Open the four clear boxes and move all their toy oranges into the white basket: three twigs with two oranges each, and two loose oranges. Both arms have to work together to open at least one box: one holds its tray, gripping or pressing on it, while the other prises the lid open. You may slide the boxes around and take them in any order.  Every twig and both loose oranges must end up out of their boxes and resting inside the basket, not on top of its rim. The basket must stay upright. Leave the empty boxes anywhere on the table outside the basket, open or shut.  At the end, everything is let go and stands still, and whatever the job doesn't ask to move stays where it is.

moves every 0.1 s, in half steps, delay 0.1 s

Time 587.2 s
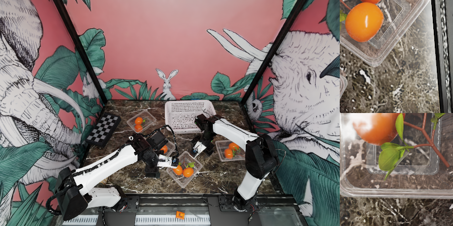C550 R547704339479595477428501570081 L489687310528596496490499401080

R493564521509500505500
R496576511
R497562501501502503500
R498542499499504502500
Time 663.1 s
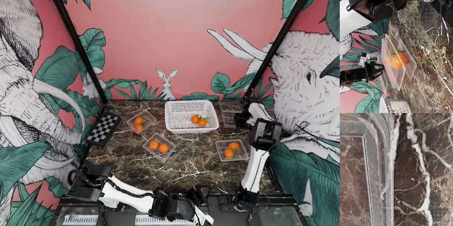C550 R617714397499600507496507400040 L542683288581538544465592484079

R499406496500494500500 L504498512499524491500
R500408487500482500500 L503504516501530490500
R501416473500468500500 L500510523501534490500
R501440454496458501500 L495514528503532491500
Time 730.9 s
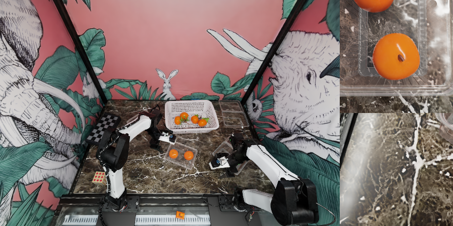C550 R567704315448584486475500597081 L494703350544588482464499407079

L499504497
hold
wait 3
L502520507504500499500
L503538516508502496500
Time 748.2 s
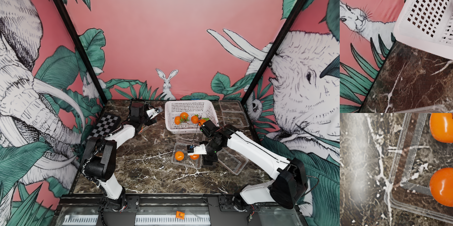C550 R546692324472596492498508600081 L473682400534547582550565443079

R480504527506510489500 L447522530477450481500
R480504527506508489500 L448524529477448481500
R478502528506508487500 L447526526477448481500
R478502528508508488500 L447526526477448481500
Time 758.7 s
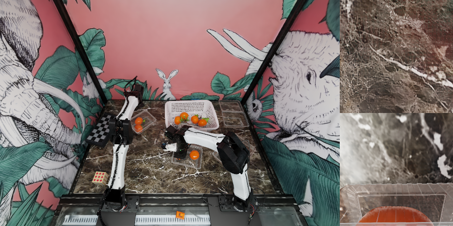C550 R522717339502600498524501597047 L436705422463586536572502569079

R522402484494500492500
R527388495499498496500
R535380502503498497500
R542376514508498501500
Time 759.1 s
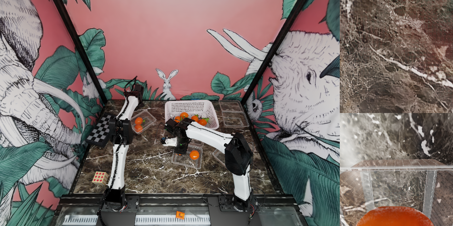C550 R522702340501600500524500597047 L436705422463586536572502569079

R548374527513498505500
R551382541517498506500
R554390552520496509500
R554406571524496510500
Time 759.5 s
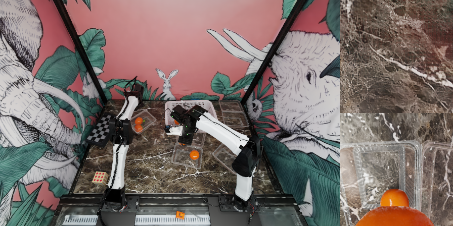C550 R526681347493599509526493596047 L436705422463586536572502569079

R554418588525496513500
R547446590524496510500
R540468588521496507500
R528488584519496507500
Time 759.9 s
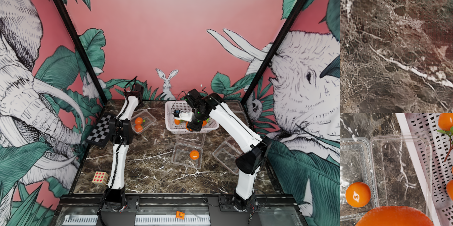C550 R535668361486597522530483594047 L436705422463586536572502569079

R514496564515494505500
R509512571513494506500
R511522580511496506500
R516530594513498506500
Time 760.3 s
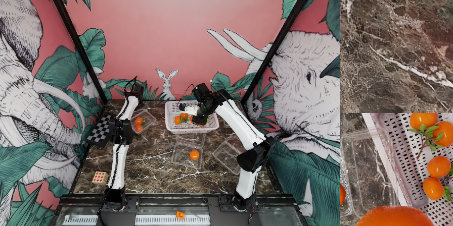C550 R540665370484594530530476592047 L436705422463586536572502569079

R507528577509498505500
R506534574511498506500
R507536577510498508500
R512546587510498508500
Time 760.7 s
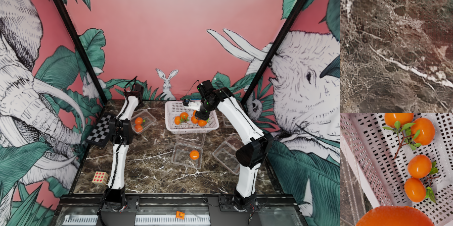C550 R544667381483592535533472590047 L436705422463586536572502569079

R510548569505498504500
R510558569505498504500
R510560569507496504500
R515566579506498506500
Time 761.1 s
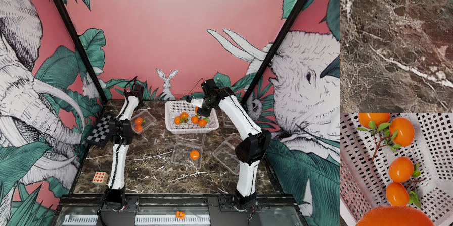C550 R548671390482590539536469588047 L436705422463586536572502569079

R511558565505498504500
R511564565505498504500
R509566567507496504500
R514572575508496507500
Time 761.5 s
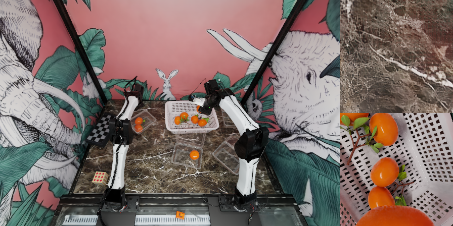C550 R553677400481588543537466586047 L436705422463586536572502569079

R521586579506498506500
R524592578507500504500
R519592574507500504500
R516594565507498504500
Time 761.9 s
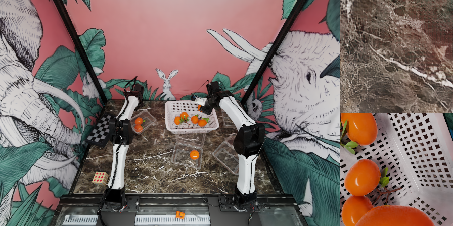C550 R558687410481587546540464584047 L436705422463586536572502569079

R515592556507498504500
R512584544505498504500
R504578531503498503500
R498570518501498503500
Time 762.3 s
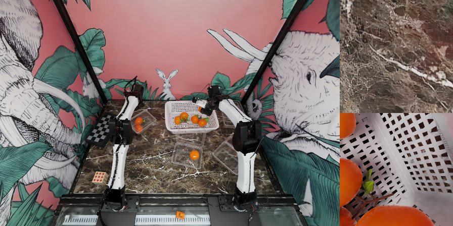C550 R561697416481586548541462583047 L436705422463586536572502569079

R495568509
R494560506
R494556504497496503500
R495552502495496502500
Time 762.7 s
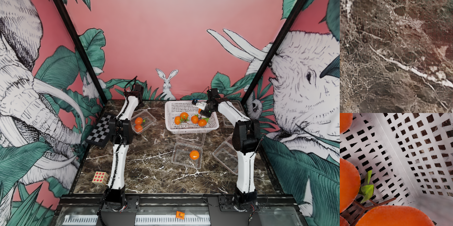C550 R561702417481585549541462583047 L436705422463586536572502569079

R496554501493496502500
R497558497491498501500
R498560495491498501500
R498560493491498501500
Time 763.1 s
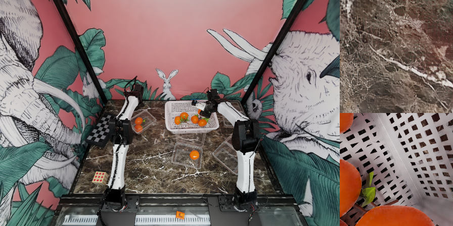C550 R561704417481586548541463583047 L436705422463586536572502569079

R498556495494498500500
R497548497494498500500
R498542499
R497540501
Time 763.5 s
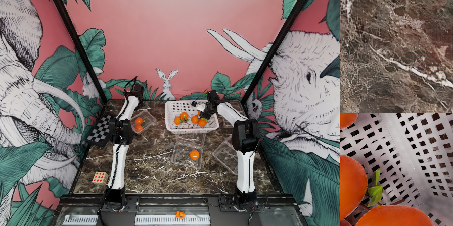C550 R562706416481587546541464584047 L436705422463586536572502569079

R497540501
R497540501
R498534499
R498520499
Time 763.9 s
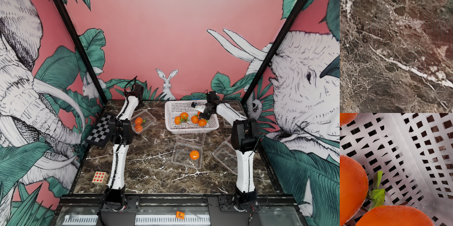C550 R561709416481587546541465584047 L436705422463586536572502569079

R498506499
hold
hold
hold
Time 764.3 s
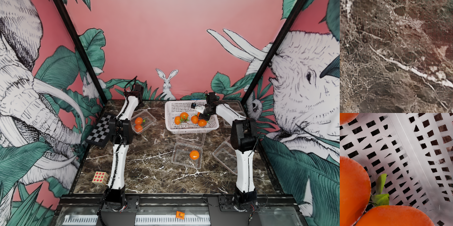C550 R561711416481587545541466585047 L436705422463586536572502569079

R501506498
R501512498
R501518498
R501516498
R501518498
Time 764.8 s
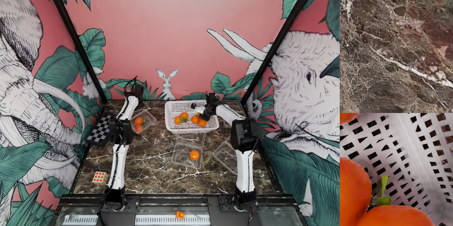C550 R561712416480587545540465585047 L436705422463586536572502569079

R501522496
R501522496
R502520494
R502516494
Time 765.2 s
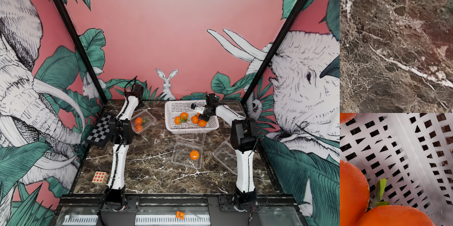C550 R561713416480586546541464584047 L436705422463586536572502569079

R503516492
R503516492
R503516492
R503516492
R501514492
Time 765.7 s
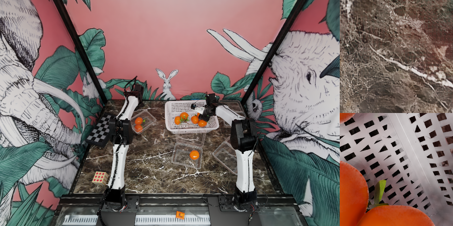C550 R561714417480586546541464584047 L436705422463586536572502569079

R501512492
R501512492
R501510492
R501510492
R500508494
R500508494
R500508494
R502508494
R502508494
R502508494
R502508494
R502508494
R502506494
R502506494
R502506494
R502506494
R500506494
R502506494
R501506496
R501504496
R499504496
R499504496
R499504497
R499504497
R499504497
R499504497
R499504497
R499504497
R499504497
R499504497
R499504496500498500534
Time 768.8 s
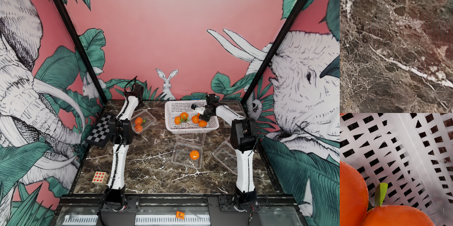C550 R562714416481587546541465584047 L436705422463586536572502569079

R499504496498498499534
R501506485494498500520
R498516474486498497500
R499498466482498498500
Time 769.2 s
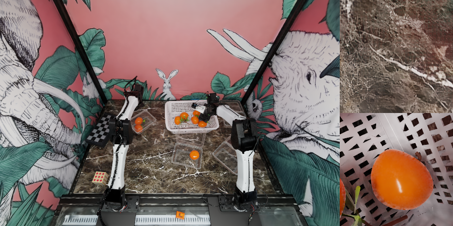C550 R562712418480585549542462583079 L436705422463586536572502569079

R502480458478498497500
R502448465482500496500
R501416477491500497500
R499400496 L500500500497500501500
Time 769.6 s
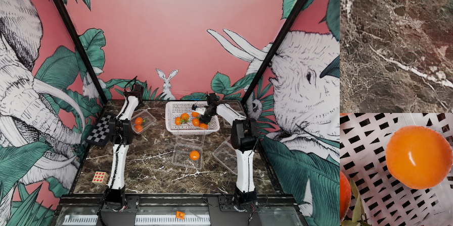C550 R563713411482592536540474588079 L436705422463586536572502569079

R493376502511500499500
R487358506519500500500
R482342504525500502500 L501522496494498500500
R484356516530502504500 L501528492491498501500
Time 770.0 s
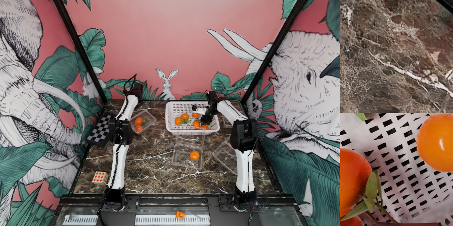C550 R563708403485596523539484591080 L436701423463585538572500569079

R489366526534504505500 L501526496494500500500
R487350521539504505500 L501520496
R488354530540504505500 L500510500
R486358535544502507500 L500508500
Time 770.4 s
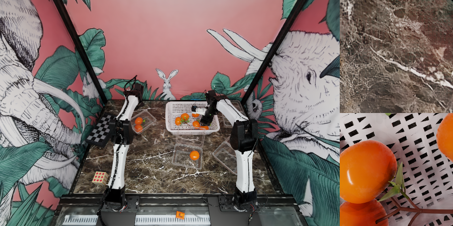C550 R563705398486597518538488592080 L436703422463586536572502569079

R483348526542502506500 L500508500
R486360529542502506500 L500506500
R481348512540502507500 L502506501
R482354521542502508500 L502504501
